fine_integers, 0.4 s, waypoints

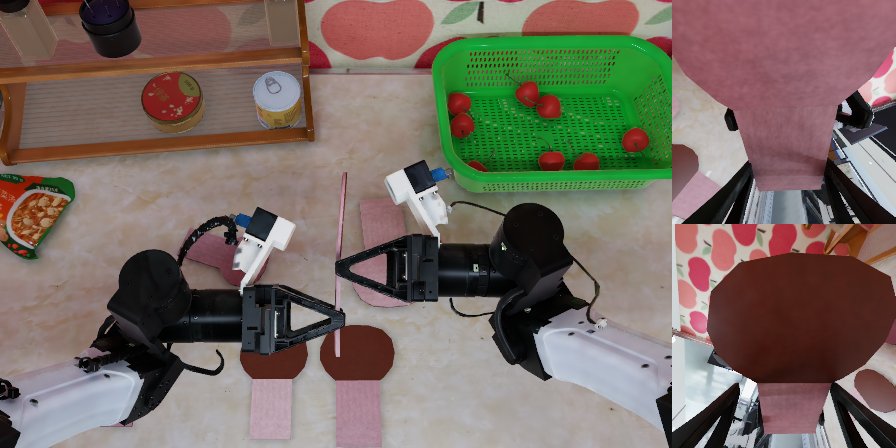R 278 -12 235, 2 100 1, 40 0 -92, 93. L 235 6 208, -1 -100 -1, -41 -1 91, 68. Camera 0 1 848, 48 0 -88, -1 -100 0
27785,-1217,23502,-15434,-3056,-3348,9340,23532,587,20815,15530,-3365,3211,6838

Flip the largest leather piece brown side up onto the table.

28122,-757,22876,-15500,-2881,-3464,5948,23546,589,20867,15521,-3371,3256,5800
